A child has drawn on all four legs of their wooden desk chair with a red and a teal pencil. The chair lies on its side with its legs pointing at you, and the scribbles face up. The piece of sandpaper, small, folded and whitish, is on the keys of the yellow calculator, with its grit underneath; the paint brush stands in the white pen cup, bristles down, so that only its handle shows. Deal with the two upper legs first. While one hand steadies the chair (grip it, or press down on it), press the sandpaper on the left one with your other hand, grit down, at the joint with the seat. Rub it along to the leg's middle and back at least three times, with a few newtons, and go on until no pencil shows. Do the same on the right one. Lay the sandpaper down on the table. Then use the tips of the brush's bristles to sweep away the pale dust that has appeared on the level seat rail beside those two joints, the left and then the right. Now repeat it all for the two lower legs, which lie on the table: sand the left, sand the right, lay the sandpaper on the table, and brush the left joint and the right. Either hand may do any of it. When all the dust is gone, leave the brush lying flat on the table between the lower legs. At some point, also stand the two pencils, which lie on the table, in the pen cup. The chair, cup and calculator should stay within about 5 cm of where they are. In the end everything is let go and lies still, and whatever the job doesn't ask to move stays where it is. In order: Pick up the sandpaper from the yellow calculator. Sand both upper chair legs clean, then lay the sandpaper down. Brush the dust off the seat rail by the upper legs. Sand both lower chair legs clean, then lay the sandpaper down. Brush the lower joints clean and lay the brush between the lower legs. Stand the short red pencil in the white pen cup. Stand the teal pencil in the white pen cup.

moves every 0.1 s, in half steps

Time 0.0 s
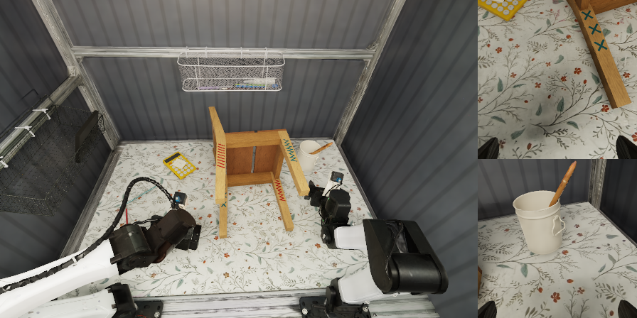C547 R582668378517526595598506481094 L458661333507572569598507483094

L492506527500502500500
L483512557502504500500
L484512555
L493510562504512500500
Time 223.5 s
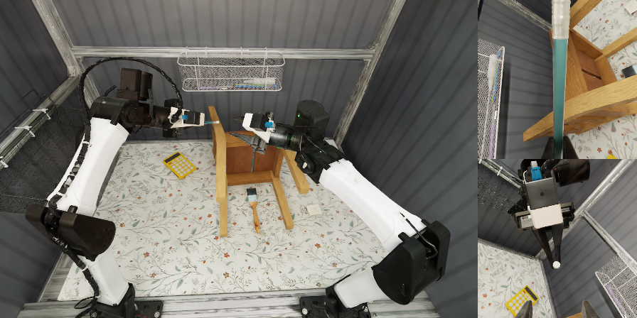C547 R495591367405501532524437574038 L472601383574549546494573432005

R494508506
hold
hold
hold
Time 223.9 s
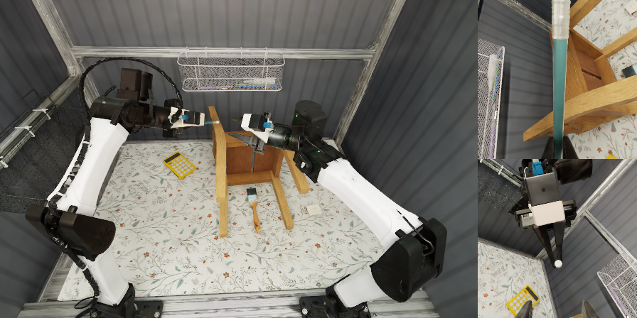C547 R495591367405501531524437574038 L472601383574549546494573432005

hold
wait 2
R485502507
R469504514500500502500
R456506521500500502496
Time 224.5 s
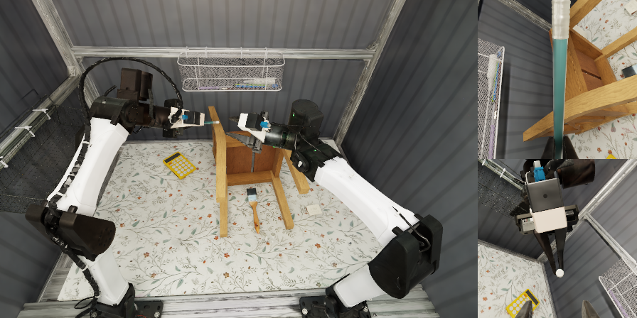C547 R491591367404500529522436574038 L472601382574549546494573432005

R458506523
R474502522500504502500
R480496519500506504500
R483494517500506504500
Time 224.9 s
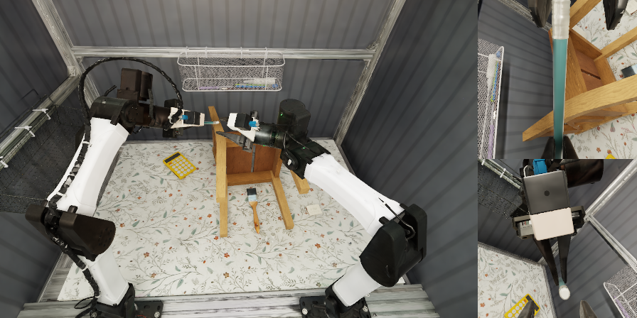C547 R486592369404500528522436574035 L472601382574549546494573432005

R481496517
R487498515
R489500515498506502494
R489500513496506502494
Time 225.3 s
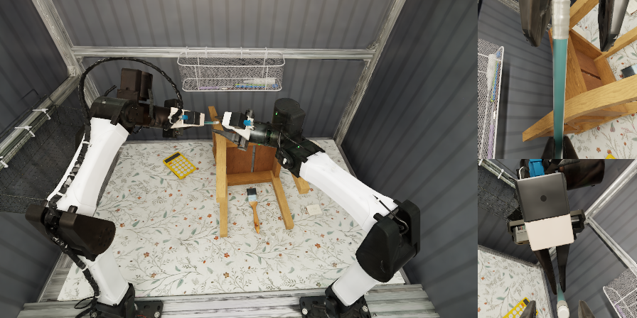C547 R483592370404499528522436573031 L472601382574549546494573432005

R485500513496506502500
R485500515496506500500
R491502515496506500500
R497504514496506500500
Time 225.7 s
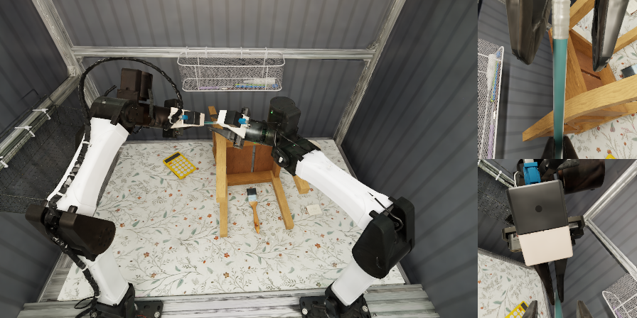C547 R480591371404498528522435573030 L472601382574549546494573432005

R501508512494504500500
R501510510494504500500
R501508510494504500500
R501508508494504500500
R501506508496504500470
R502506506496504500470
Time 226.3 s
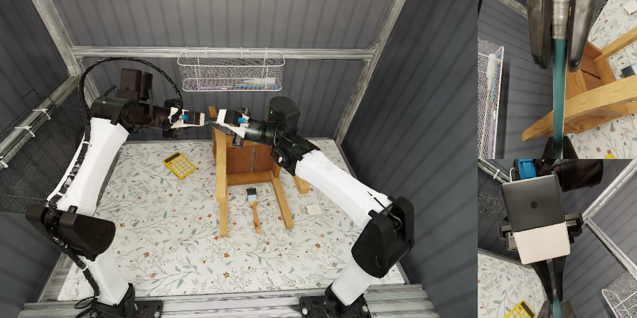C547 R480591371404498529523436573009 L472601382574549546494573432005

R502506504496502500488
R502506504496502500495
R502506504498502500495
R502506504498502500495
R502506504
R502504504
R502506504
R502504504
R502504504
R502504504
R500504504
R500504502
R500504502
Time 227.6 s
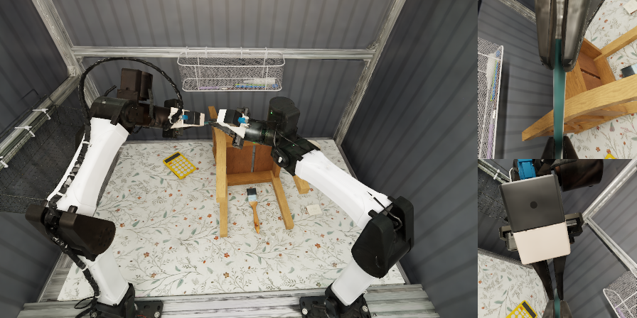C547 R480591371404498529523437574006 L472601382574549546494573431005

R500504504
R502504504
R500504502
R500504502
hold
R502502502
R500502502
hold
L502498498500500498534
L502500498500500498534
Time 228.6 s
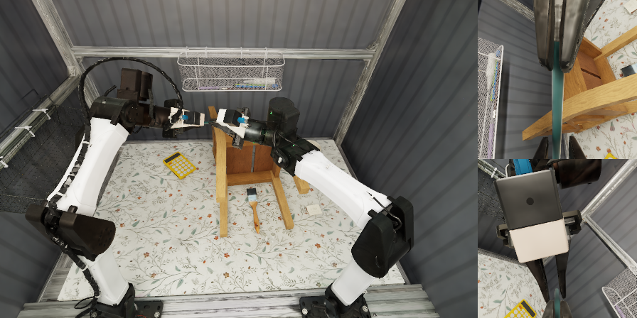C547 R480592373405498531525437574006 L472601383574549546495573432026

L502500498500500498523
R499496490502494500495
R497492486502492500495
R497492484504492500495 L500496496
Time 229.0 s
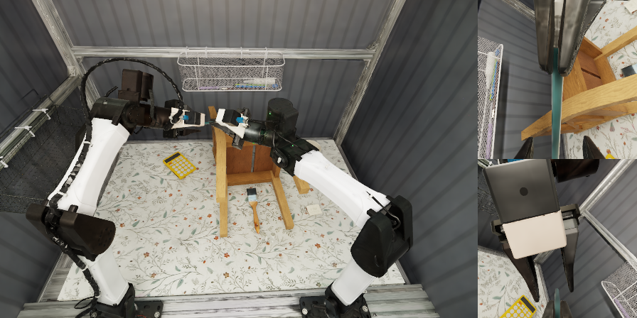C547 R480593374406500533526438574006 L472602383574549546495572431038

R525492486502494500495 L485486487
R555490488 L472478480
R579480494498502502495 L464482473
R593456495498508504495 L456486470
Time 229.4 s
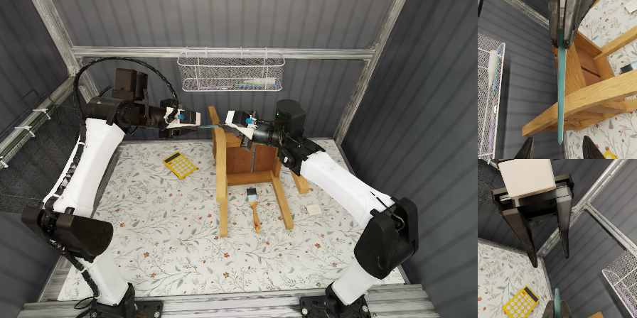C547 R486596375406502533525439576006 L470601382574549547496572431038

R589438489498510506495 L458492471
R564448483498504506495 L472502476
R561460493494506506495 L478510480498506502500
R566466503490508505495 L477516482496506502500
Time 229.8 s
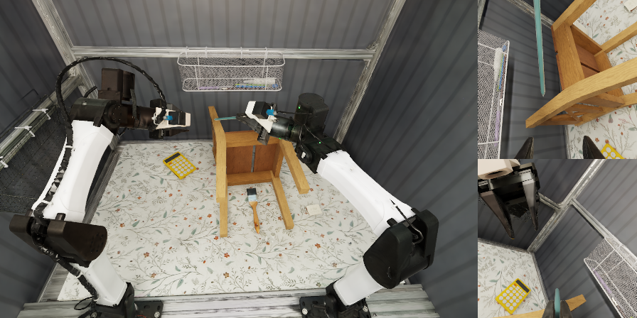C547 R500590378408501540532441574006 L464599379574548548496574433038

R577464510488512505495 L472518480496504502500
R564458503492508505495 L477512482
R562448497496508506495 L487504483
R564446499495508508495 L497500488
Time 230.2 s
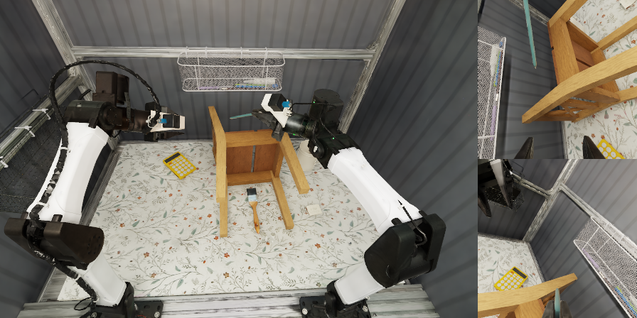C547 R511590383412504547538447576006 L461600378574548548496573432038

R576448504493510507495 L499504490
R562452501496508506495 L499504490
R558456501496508506495 L499504492
R560464505494508506495 L497504492
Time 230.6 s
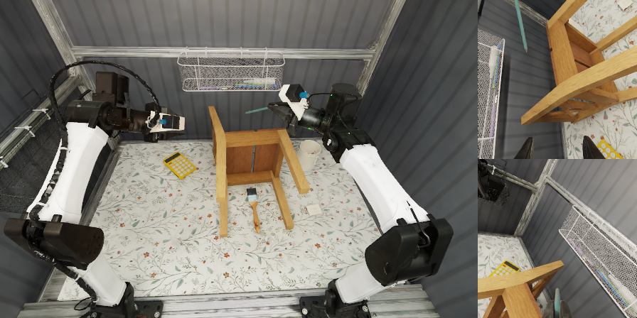C547 R522587387416505553545451575006 L461600377574548547495573432038

R573468512489512507495 L498502494
R559472511492510505495
R555480514490508505495
R557490521488508505495
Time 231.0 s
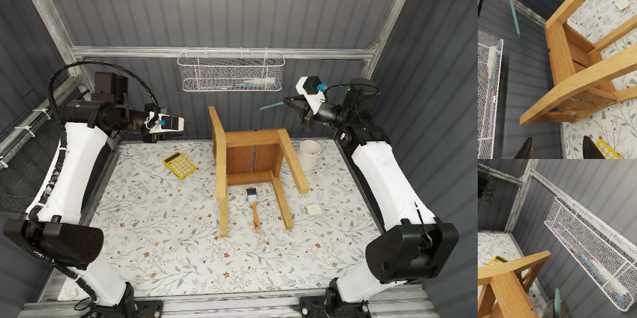C547 R533585390420506560551454573006 L461601377574549546495573432038

R570496530485512507495
R556496523488510505495
R553498520486508505495
R554498522486508505495
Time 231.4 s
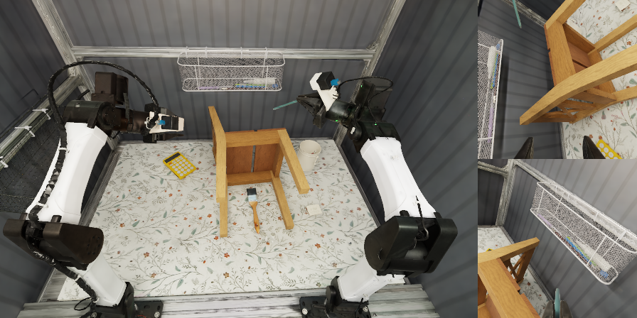C547 R544586396425509566558460571006 L461601377574549546495573432038

R568502528485512507495
R556504523488510505495
R552510522486508505495
R554510524486508505495
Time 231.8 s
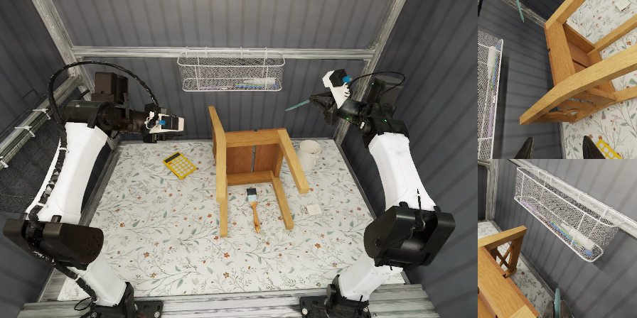C547 R554589400430512570563466569006 L461601377574549546495573431038

R562512529484510505495
R551512520486508505495
R549520520484508505495
R549524520484508505495
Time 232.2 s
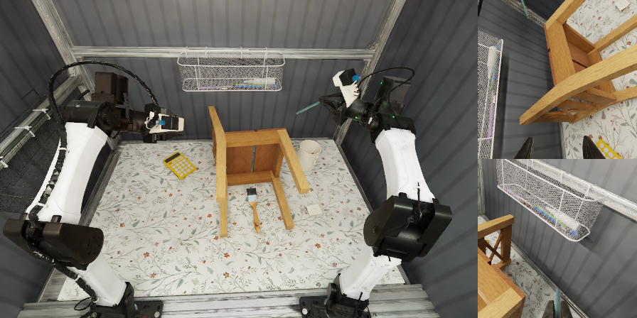C547 R565593406435518574569473567006 L461601377574549546495573431038

R560528529484510505495
R548522522488508503495
R546532522486508503495
R545536520484506503495
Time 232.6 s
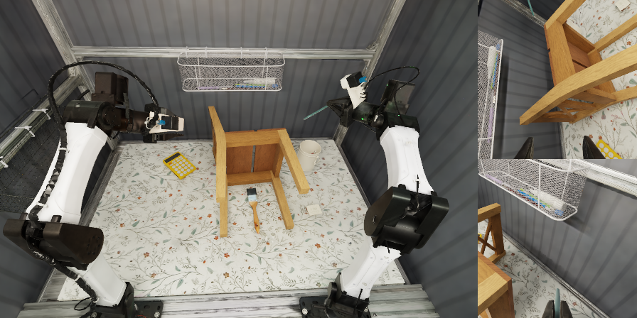C547 R574600410439523576574481565006 L461601377574549546495573431038

R552540526482508503495
R544532522486508501495
R543542517484508501495
R539548517482508501495
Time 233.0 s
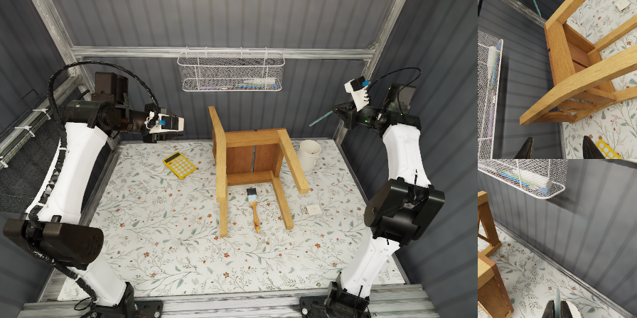C547 R582607414442530576577489563006 L461601377574549546495573431038

R544554522482508501495
R539546519484506499495
R531558517484508499495
R523562514484508499495
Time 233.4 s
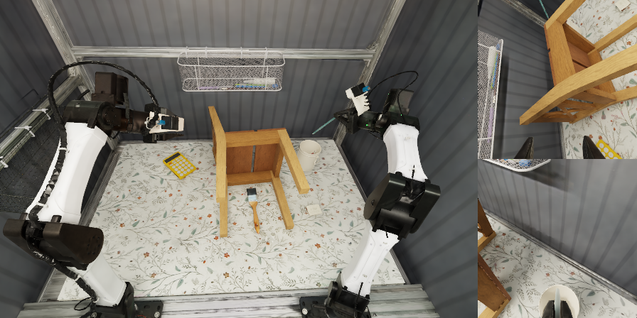C547 R587616417445536575579495561006 L461601377574549546495573431038

R519570514482508499495
R511586519482506497495
R500600524482504495495
R494590520486502495495
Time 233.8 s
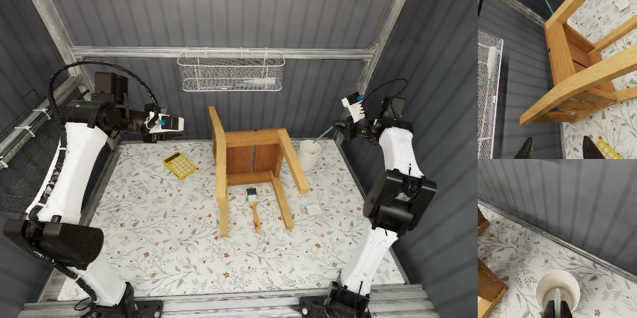C547 R590627418448543574582500558006 L461601377574549546495573431038

R488582523493500493495
R484576527497498492495
R488558523501498492495
R488562525501498492495
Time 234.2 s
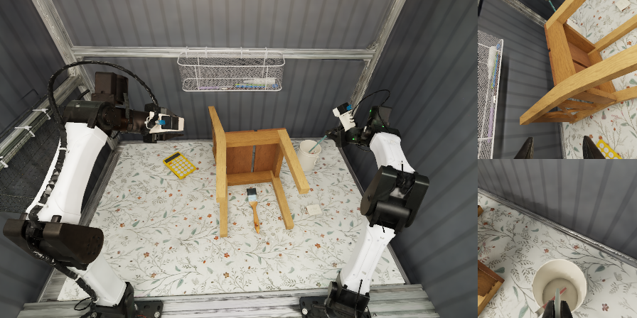C547 R588641421449549571582502557006 L461601377574549546495573432038

R490562525501498492495
R490548521502498494495
R488548521502498494495
R489544517
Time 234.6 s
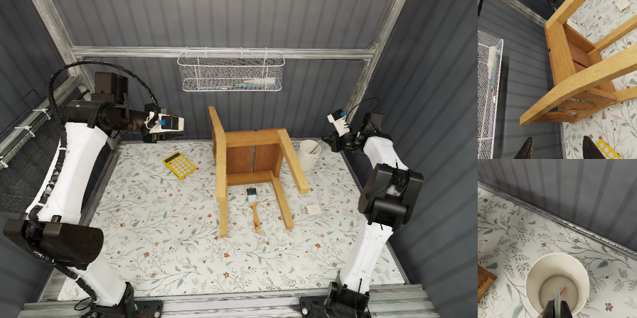C547 R587649423450551570582501557006 L461601377574549546495573432038

R488540519
R489532517502498496495
R491526515
R491522513
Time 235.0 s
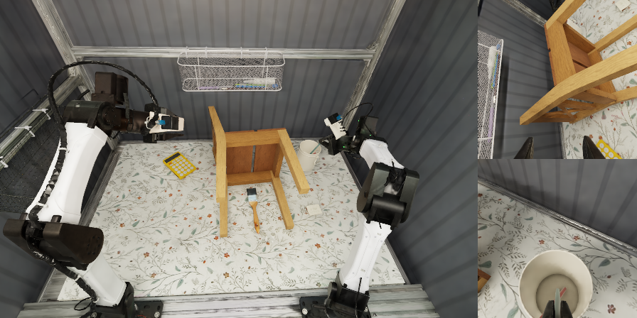C547 R586655424451552570582500557006 L461601377574549546495573432038

R491520511
R489524511500498498495
R489526511
R489526511
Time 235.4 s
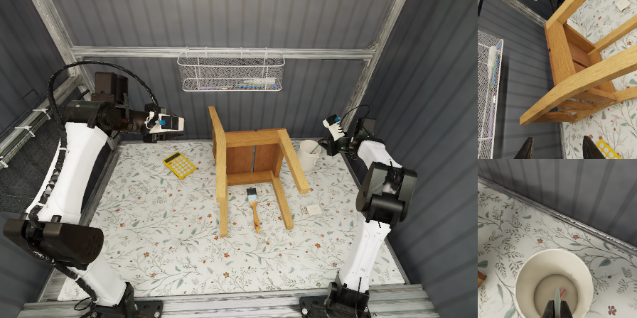C547 R586657425452553570582500557006 L461601377574549546495573432038

R489520509
R491514507
R492510505
R492508505
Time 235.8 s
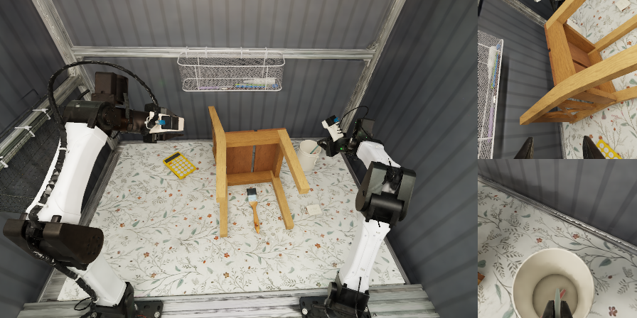C547 R586658425452553570582499557006 L461601377574549546495573432038

R492510505
R492510505
R492508503
R494506502
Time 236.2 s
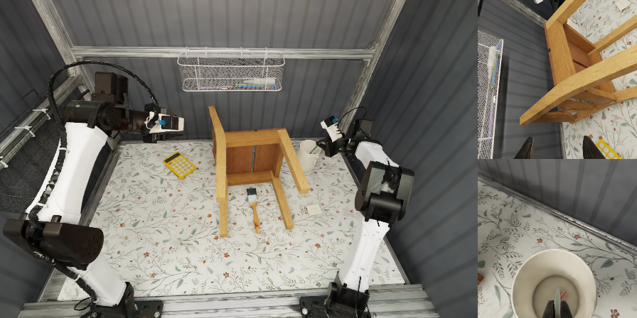C547 R585659426451553570582499558006 L461601377574549546495573432038

hold
hold
hold
R500502500500500500523
R500500500500500500523
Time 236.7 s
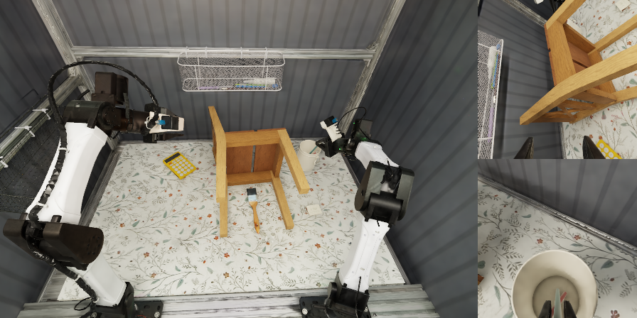C547 R585659426451553570582499558010 L461601377574549546495573432038

R500500500500500500517
hold
hold
hold
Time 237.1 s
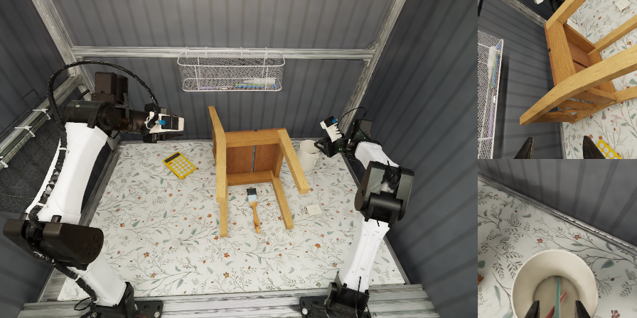C547 R585660426451553570582499558027 L461601377574549546495573432038

R500468498
R502438494
R506406470498506498500
R510380447498512498500
R513390419496520498509
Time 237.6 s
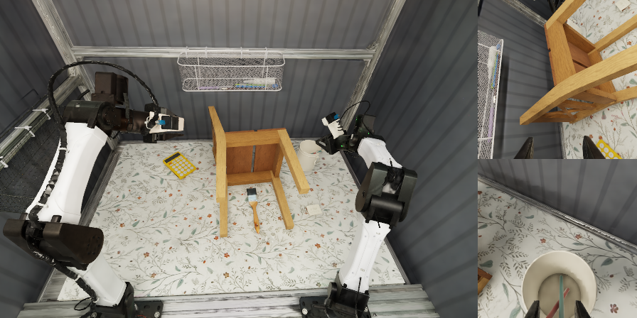C547 R585653423453555569583501556029 L461601377574549546495573432038

R515398409500522496509
R517424413498524498505
R524446432498524498500
R522464452496520500500
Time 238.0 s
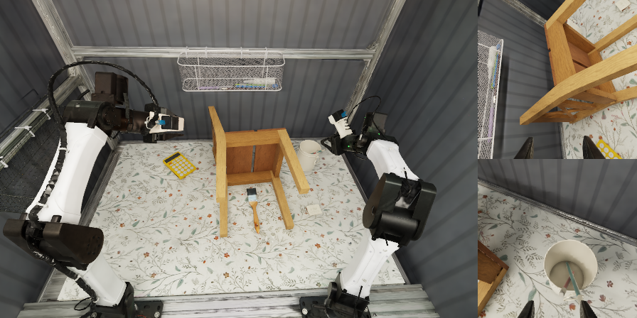C547 R585643411460556572587499549035 L461601377574549546495573432038

R519468459498516500500
R517464463500514500500
R515462461502514500500
R513456465502514498500
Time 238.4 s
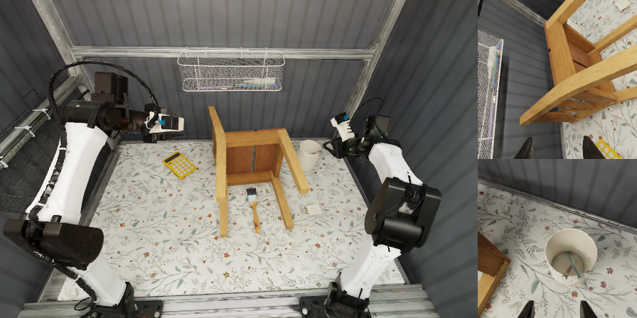C547 R586644408463558572589501545035 L461601377574549546495573432038

R513456467504512498500
R512458471504512498500
R513462469502510500500
R512462471504510500500
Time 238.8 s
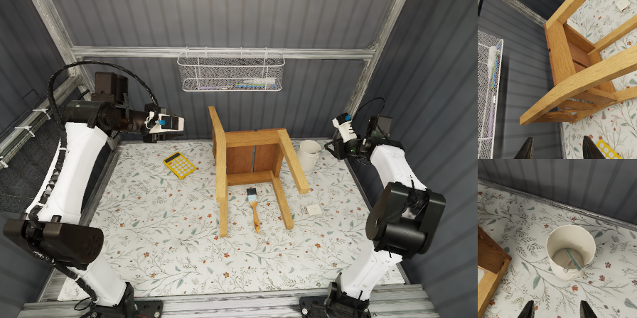C547 R587642404465559573591501542035 L461601377574549546495573432038

R512464477504508500500
R510466481504508498500
R509466487504506498500
R509466487504506498500
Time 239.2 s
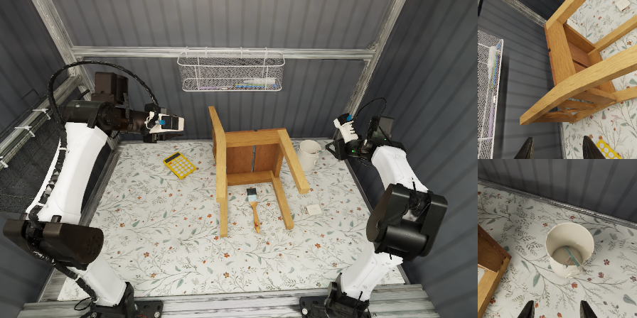C547 R587642403467559573591501541035 L461601377574549546495573432038

R507466487504506500500
R507466487504506500500
R507468489506504498500
R505478492
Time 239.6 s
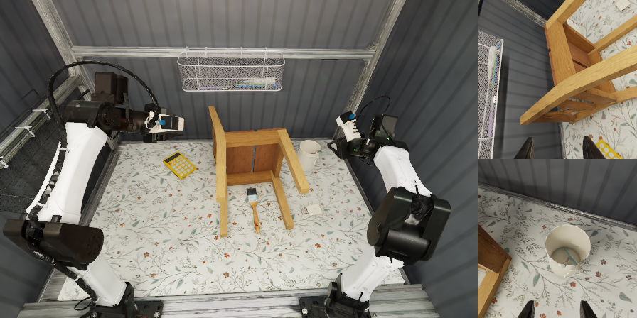C547 R588638402468558575592500540035 L461601377574549546495573432038

R502492498
hold
R502506502
R500506502
R500506502
R500506502
R500506502
R500506502
R500506502
R500506502
R500506502
R500506502
R500506502
R500506502
R500506500
